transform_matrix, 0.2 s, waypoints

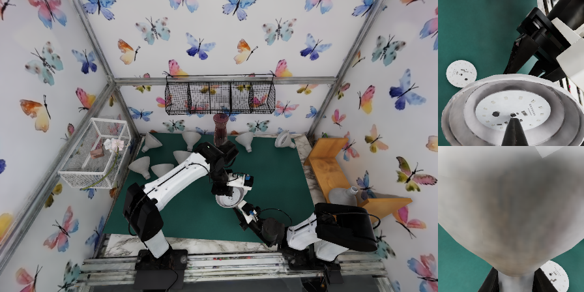R 182 2 142, 76 64 -9, 65 -74 20, 33. L 194 34 214, -14 -38 -92, -98 21 6, 0. Camera -149 81 885, 66 0 -75, 0 -100 1
right matrix: -0.061 0.647 0.760 0.182 0.213 -0.735 0.644 0.002 0.975 0.202 -0.093 0.142; gripper: 0.033
left matrix: -0.170 -0.976 -0.135 0.194 -0.903 0.210 -0.375 0.034 0.395 0.058 -0.917 0.214; gripper: 0.000

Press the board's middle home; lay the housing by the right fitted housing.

right matrix: -0.063 0.647 0.760 0.182 0.213 -0.735 0.644 0.002 0.975 0.202 -0.092 0.142; gripper: 0.000
left matrix: -0.176 -0.975 -0.133 0.194 -0.901 0.214 -0.378 0.033 0.397 0.053 -0.916 0.210
